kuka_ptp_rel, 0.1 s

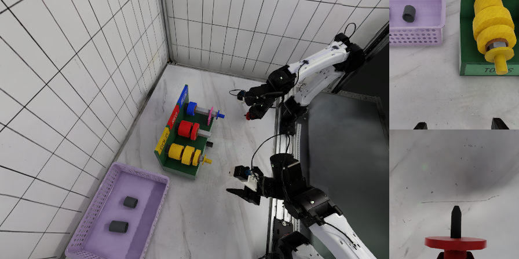R joints 32 72 48 -60 6 54, 192 -205 80, 15 -3 -99, -37 -93 -3, 15. L joints -52 54 43 -36 -39 -36, 243 166 187, 82 -3 -57, -2 -100 2, 49. Camera 317 346 798, 15 -48 -86, -96 -28 -1

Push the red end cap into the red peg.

R: PTP_REL {A1 4.53, A2 2.95, A3 2.57, A4 1.82, A5 3.77, A6 1.35}
R: GRIP(0.0)
L: PTP_REL {A1 0.10, A2 -0.99, A3 0.34, A4 -0.96, A5 0.15, A6 -0.01}
L: GRIP(49.8)
